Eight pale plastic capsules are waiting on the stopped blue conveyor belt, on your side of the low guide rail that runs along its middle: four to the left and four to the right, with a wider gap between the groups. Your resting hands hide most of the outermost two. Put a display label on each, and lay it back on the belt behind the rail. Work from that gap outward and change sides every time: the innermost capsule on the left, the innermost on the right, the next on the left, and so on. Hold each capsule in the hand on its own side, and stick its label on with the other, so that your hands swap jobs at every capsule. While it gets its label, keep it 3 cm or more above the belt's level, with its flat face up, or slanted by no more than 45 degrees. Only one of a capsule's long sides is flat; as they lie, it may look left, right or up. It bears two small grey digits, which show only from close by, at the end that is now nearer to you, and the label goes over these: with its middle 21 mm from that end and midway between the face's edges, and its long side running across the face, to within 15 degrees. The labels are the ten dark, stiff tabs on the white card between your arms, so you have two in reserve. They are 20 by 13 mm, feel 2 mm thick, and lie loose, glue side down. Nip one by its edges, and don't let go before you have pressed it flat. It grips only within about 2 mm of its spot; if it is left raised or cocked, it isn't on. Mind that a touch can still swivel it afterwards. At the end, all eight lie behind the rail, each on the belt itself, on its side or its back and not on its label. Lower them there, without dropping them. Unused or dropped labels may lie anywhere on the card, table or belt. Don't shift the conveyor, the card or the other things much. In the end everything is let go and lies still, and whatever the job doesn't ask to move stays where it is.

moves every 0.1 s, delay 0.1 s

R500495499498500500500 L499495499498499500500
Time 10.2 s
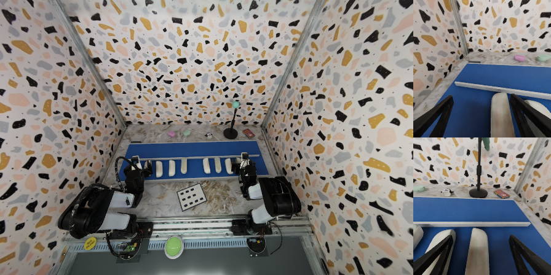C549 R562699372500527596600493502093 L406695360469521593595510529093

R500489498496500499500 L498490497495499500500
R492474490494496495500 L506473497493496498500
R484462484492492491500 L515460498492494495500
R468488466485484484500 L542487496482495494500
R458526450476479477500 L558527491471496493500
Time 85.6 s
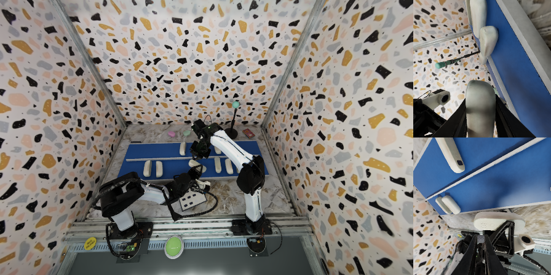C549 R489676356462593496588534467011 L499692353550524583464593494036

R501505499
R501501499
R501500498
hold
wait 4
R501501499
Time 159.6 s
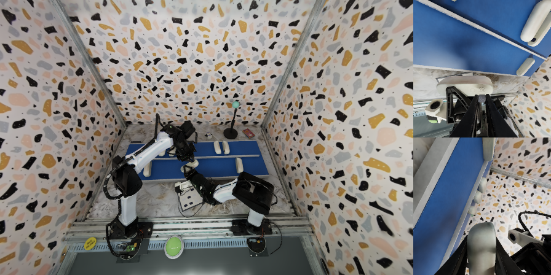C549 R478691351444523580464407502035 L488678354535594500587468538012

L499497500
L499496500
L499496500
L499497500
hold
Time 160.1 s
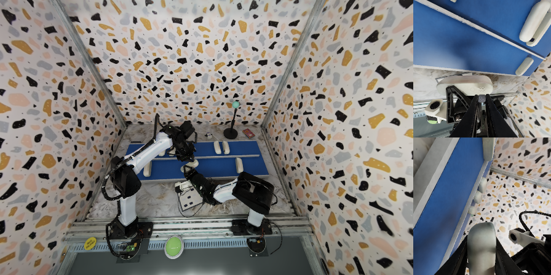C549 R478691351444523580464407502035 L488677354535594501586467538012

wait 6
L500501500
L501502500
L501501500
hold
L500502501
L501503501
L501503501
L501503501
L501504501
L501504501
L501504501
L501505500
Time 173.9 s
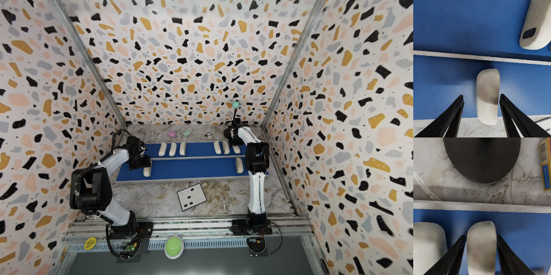C549 R560712410509596526598487513051 L412706360505597524598491515058

R499469497508499501500 L506516512502501497500
R498457496511498501500 L506514509501501497500
R497445498513498502500 L505511506500501497500
R497436503517498502500 L505509504499501497500
R491441499516493501500 L505508503498501497489
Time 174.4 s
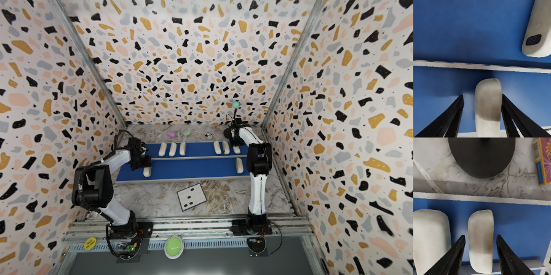C549 R560704407508595530598488512051 L412709363506596528598490514058

R485452492513489500500 L505508502498501497489
R465471473506475498500 L505508502498501497482
R449484459502464495500 L504507502499501497488
R438492447499456494500 L503506502499501498476
R435493445499452494500 L502503502500500499482
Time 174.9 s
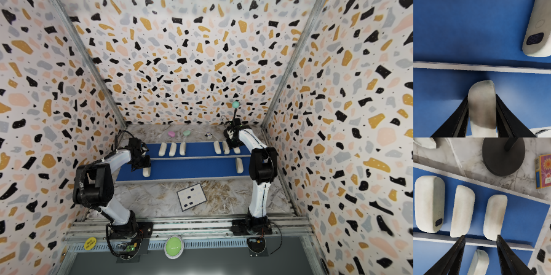C549 R551699395504595530593485535051 L413711363508596527598488514036

R439493445499452495476 L502494500499500499483
R442495444498453495476 L502485497498500499484
R444497441496454495487 L501464497497500499484
R445498437494454494500 L501442497
R446496435493455494500 L501439501501500499490
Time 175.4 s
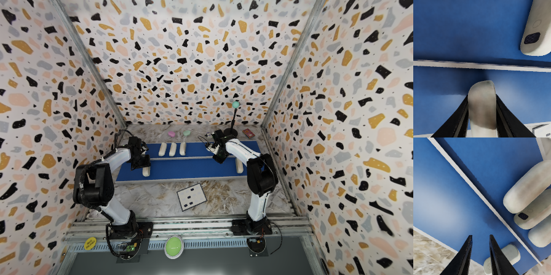C549 R526703370497598519555485582027 L413707364508597524598488514036

R447494435492455494500 L501447498502500499490
R446492436493455495500 L501466491
R446491437493454496500 L501478490
R435492448497457500500 L501483492
R424496458500460503500 L501483496
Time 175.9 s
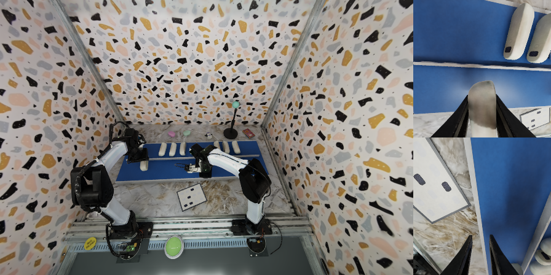C549 R503703343498600507498493600027 L413696365509597524598488514036

R443512470499470502500 L501482498503500500490
R466524478498478500500 L500483500504500500490
R489527487497487498500 L500488500503500500490
R498526493497491498500 L500495500
R500521492497493498500
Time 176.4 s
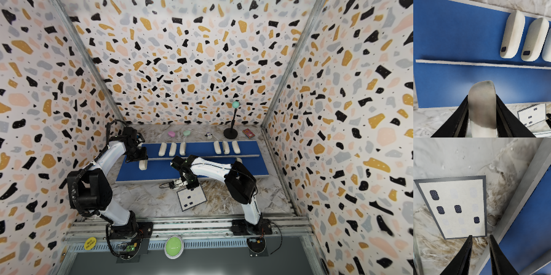C549 R486710332499600503465496594027 L413691364509596526598487513036

R501515492498495499500 L500503501
R499508494499496500500 L500502501
R498503496499497501500 L500502501
R498502497499497501500 L500502501
R499501497499497501500 L500502501
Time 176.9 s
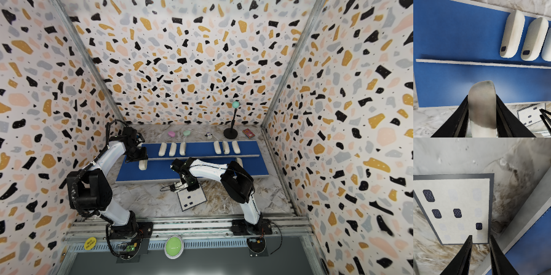C549 R487714331501600502463499593027 L413691364509596526598487514036

R498501497499497501500 L500502501
R498501498 L500502501
R499501498 L500502501
R499501498 L499502501
L499502501
L500502501
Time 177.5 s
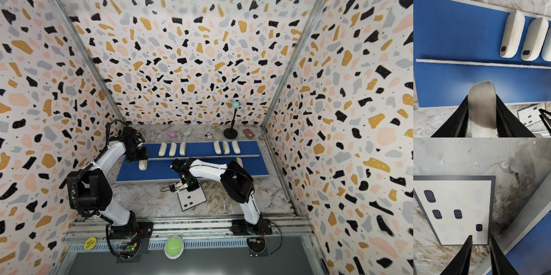C549 R486715330500600501460499592027 L413691364509596526598487514036

L500502501
L500502501
hold
hold
hold
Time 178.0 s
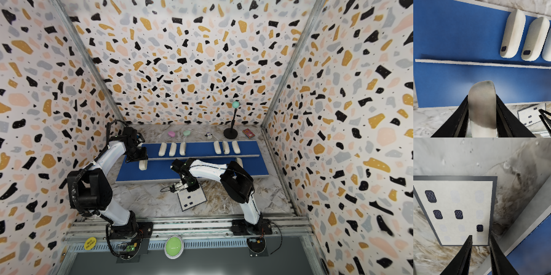C549 R487715330500600501460499592027 L413691364509596526598487514036

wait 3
R501504499
R502508499
R501511499
R499511501
R497509502
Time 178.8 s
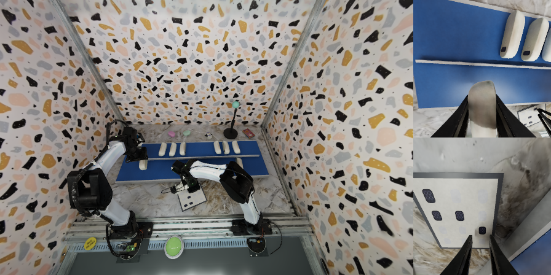C549 R488717329501600500460500592027 L413691364509596526598487514036

R498508502
R498507501
R499506501
R499506501
R499507501
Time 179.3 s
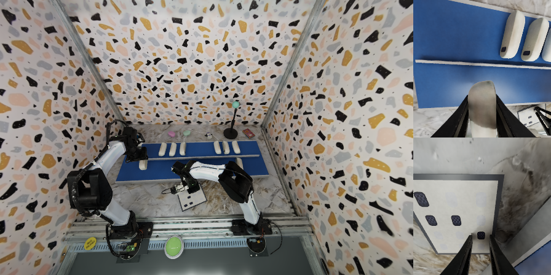C549 R487719330500600501460499592027 L413691364509596526598487514036

R500506501
R500504500
R500502500
R500502500
R500502500
R500502500
R500502500
R500502500
R500502500
R500502500
R500502500
R500502500
R500502500
R500502500
R501502500
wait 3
R501502500499501500481 L506499502503498498490
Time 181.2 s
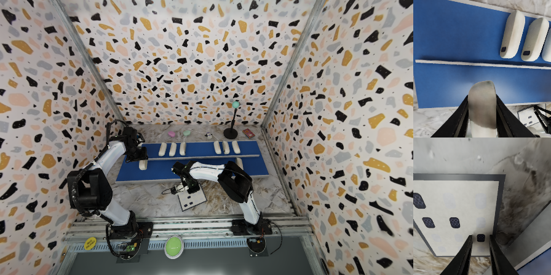C549 R487720330500600501460499592027 L413691364509596526598487513036

R501502500499501500481 L512498504505496495490
R500502502500501500491 L526494510512492489490
R500502502 L539486516518488484490
R500493501 L548476521525485479490
R500485502 L551467527530483476490
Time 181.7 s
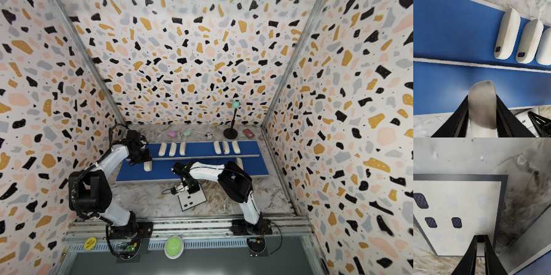C549 R487720329500600500460500592011 L420695365514594532596479518036

R500477502 L550462531533481474490
R499470503 L549458534534479473490
R504461507500505501500 L548454533535480472490
R510454510500509501500 L546450532536479472490
R529445522497523502500 L543447529536480471490
